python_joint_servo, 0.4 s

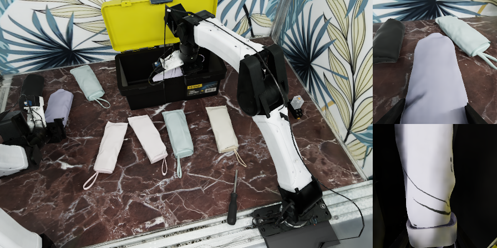R joints 20 137 130 -61 10 -80, 530 -138 107, 39 -4 -92, 91 15 38, 51. L joints 9 105 37 37 13 7, 438 327 53, 85 -11 -52, -13 -99 1, 66. Camera -104 8 722, 54 -12 -83, -23 -97 0
right.servo_j([0.351, 2.398, 2.267, -1.059, 0.171, -1.404])
right.gripper.move(0.051)
left.servo_j([0.151, 1.825, 0.641, 0.642, 0.230, 0.131])
left.gripper.move(0.066)

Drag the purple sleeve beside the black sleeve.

right.servo_j([0.369, 2.505, 2.358, -1.018, 0.277, -1.264])
right.gripper.move(0.010)
left.servo_j([0.092, 2.016, 0.804, 0.712, 0.077, 0.035])
left.gripper.move(0.061)
